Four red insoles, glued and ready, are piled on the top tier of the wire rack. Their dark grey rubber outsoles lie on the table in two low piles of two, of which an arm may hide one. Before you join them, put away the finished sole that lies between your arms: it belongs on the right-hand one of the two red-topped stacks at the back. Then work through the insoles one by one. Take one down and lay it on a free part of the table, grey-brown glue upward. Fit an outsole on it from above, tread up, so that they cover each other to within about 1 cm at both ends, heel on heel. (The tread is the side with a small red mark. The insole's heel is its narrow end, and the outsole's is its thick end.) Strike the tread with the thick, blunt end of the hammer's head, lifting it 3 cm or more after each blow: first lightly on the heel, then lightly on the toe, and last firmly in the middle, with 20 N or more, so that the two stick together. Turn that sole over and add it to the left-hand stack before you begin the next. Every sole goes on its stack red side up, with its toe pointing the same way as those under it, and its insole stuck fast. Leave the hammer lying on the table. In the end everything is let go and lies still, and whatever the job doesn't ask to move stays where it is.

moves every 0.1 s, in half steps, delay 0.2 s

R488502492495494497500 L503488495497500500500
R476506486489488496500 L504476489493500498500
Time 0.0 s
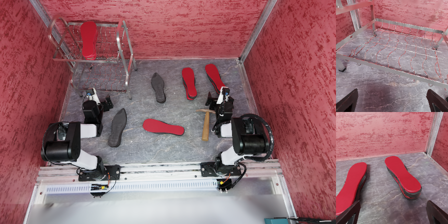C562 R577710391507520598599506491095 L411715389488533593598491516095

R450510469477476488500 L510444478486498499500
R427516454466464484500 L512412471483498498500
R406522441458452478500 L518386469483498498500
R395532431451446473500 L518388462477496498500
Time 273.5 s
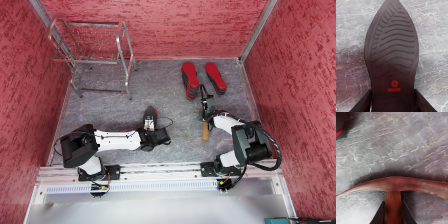C562 R563736369508587549599499486023 L482729341498580560600502501057

L506492501
L504494502
L503496500
hold
hold
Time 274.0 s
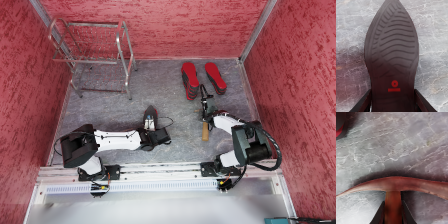C562 R563736369508587549599499486023 L483729341499579561600501501057

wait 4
L503512500502500499490
L507522502502500496490
L507530505
L503538503
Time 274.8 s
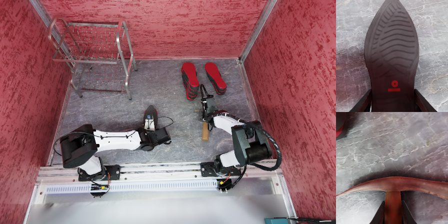C562 R563736369508587549599499486023 L483728341500579561600500501057

L490546498498500504490
L482550494496500511490
L482544494496500511490
L485536497496500508490
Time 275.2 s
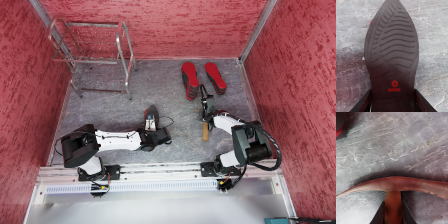C562 R563736369508587549599499486023 L485730342502578562600497500057

L486530496498500507490
L486530496498500507490
L486530496498500507490
L486528496498500507490
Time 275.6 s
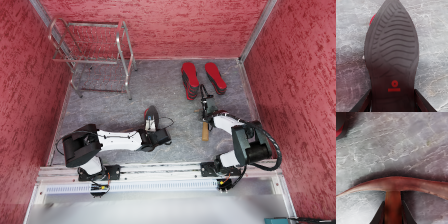C562 R563736369508587549599499486023 L485731342502579562600498500057

L487524497498500507490
L494514499
L498506501
hold
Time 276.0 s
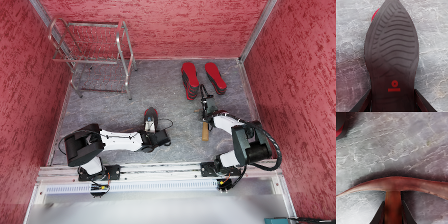C562 R563736369508587549599499486023 L483734341500579561600500500057

hold
hold
L498500501498500501540
L497500500500500500540
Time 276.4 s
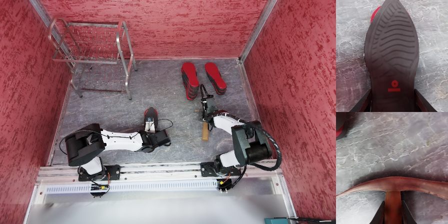C562 R563736369508587549599499486023 L483734341500579561600500500057

L499500498500500500529
hold
hold
hold
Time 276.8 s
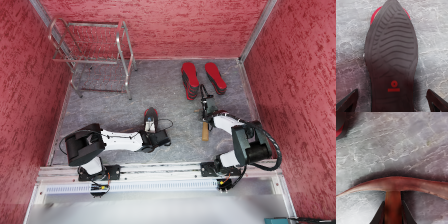C562 R563736369508587549599499486023 L483734342500579561600500501094

L496484498
L495466497497500503500
R502482496497502500490 L491438486491502505500
R505464491496504498490 L494408477485504504500
R497420484503514495490 L479406484466502500500
R496384483517526489490 L456426488444500502500
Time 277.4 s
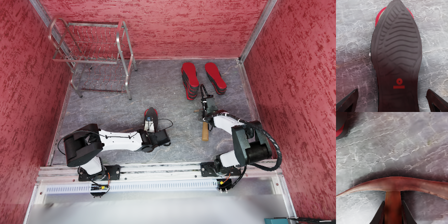C562 R563736368506588548599500487023 L482731341497580560600503501094

R464364478534528490490 L432460494431502498500
R444366471546530493490 L426480489424506493500
R431388461551532499490 L435486479425512479500
R430402462556536505490 L450480477429516465500
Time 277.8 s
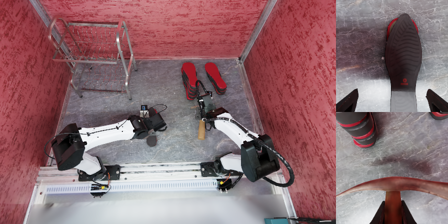C562 R553719365504583555599505485023 L475720344497590543600501505094

R432406468561538517490 L462472482442518449500
R430398475567538527490 L466466487451518439500
R425388479570538540490 L472462492467516429500
R419380481572536552490 L474464493476516421500
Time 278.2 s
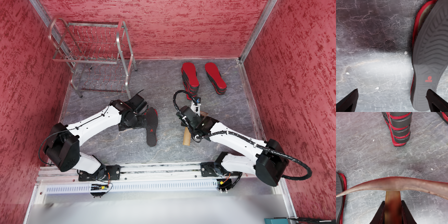C562 R533709354498572569598516486023 L462720345508599512599491510095

R411378484568536566490 L474466493489514418500
R404380481566534575490 L476464496501512413500
R396380472559532589490 L476460502516508413500
R391380466552528600490 L478454511531502412500
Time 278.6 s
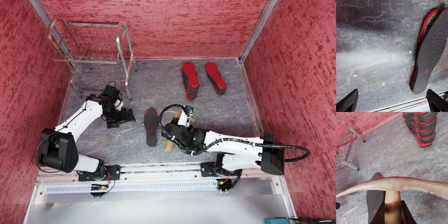C562 R514698345484553583590543490023 L451718348539592502591462517095

R391394461542526606490 L479450518543498417500
R394408458532526606490 L479446525552494422500
R412432464523526596490 L485446526557492434500
R427450469517524585490 L488450523555490444500
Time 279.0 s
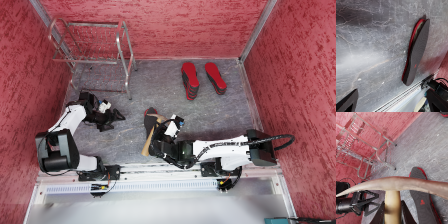C562 R492689335466531589564577499023 L442718349567573512570432521095

R453460482512524571490 L497454518547494456500
R467464489508524559490 L501454517540496467500
R483466496506524545490 L508456516531500474500
R493470498506522532490 L510462512523500481500
